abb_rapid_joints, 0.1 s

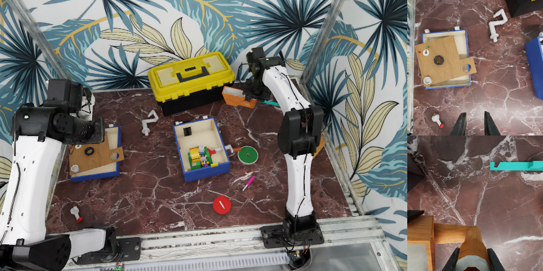R joints 8 129 126 -68 7 29, 508 -255 145, 31 -7 -95, -37 -93 -5, 30. L joints -7 73 93 -81 -4 -6, 272 285 304, 47 1 -88, 0 -100 -1, 22. Camera -139 -7 882, 55 -3 -84, -8 -100 -1
T_ROB_R: MoveAbsJ [7.6,128.6,125.7,-68.4,7.2,28.5], vmax, fine, tool0;
T_ROB_R: g_MoveTo 30.0;
T_ROB_L: MoveAbsJ [-6.6,73.1,93.0,-81.0,-3.7,-6.5], vmax, fine, tool0;
T_ROB_L: g_MoveTo 22.0;

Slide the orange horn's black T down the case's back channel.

T_ROB_R: MoveAbsJ [15.5,122.4,125.8,-70.4,6.8,26.4], vmax, fine, tool0;
T_ROB_R: g_MoveTo 0.0;
T_ROB_L: g_MoveTo 21.1;
